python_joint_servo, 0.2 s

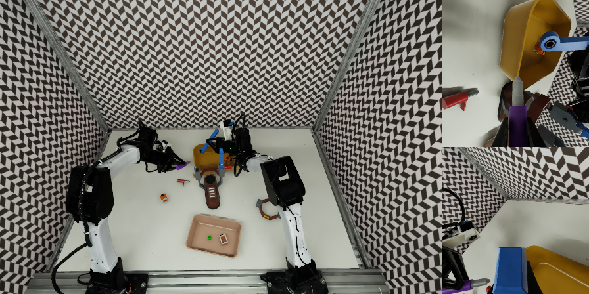R joints 18 132 86 32 -39 30, 542 -5 132, 51 84 -20, 60 -51 -62, 12. L joints -9 116 86 -37 45 -39, 430 116 112, 16 -75 -65, 27 -60 76, 18. Camera -114 -56 892, 63 0 -77, -1 -100 -1
right.servo_j([0.317, 2.304, 1.509, 0.560, -0.678, 0.516])
right.gripper.move(0.012)
left.servo_j([-0.151, 2.019, 1.504, -0.641, 0.785, -0.673])
left.gripper.move(0.018)

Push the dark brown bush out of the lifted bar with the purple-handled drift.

right.gripper.move(0.000)
left.servo_j([-0.131, 2.175, 1.751, -0.764, 0.973, -0.805])
left.gripper.move(0.000)
